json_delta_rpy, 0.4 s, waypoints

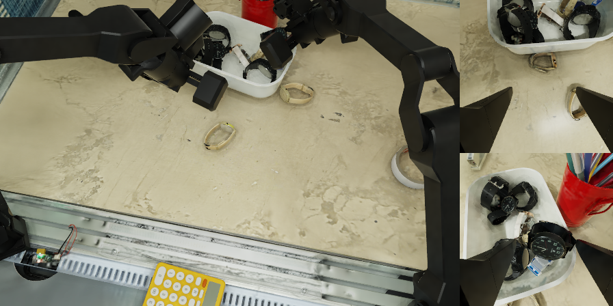R 509 -48 90, 34 57 -74, 85 -52 -1, 79. L 344 108 100, 42 -14 -90, -32 -95 -1, 86. Camera -102 -64 710, 45 9 -89, 19 -98 0

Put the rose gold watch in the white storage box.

{"right": {"position": {"x": -39.8, "y": -67.6, "z": 31.4}, "rotation": {"roll": -7.9, "pitch": 2.3, "yaw": 7.2}}, "left": {"position": {"x": 25.7, "y": -16.0, "z": -17.5}, "rotation": {"roll": -0.2, "pitch": 0.0, "yaw": -0.4}}}
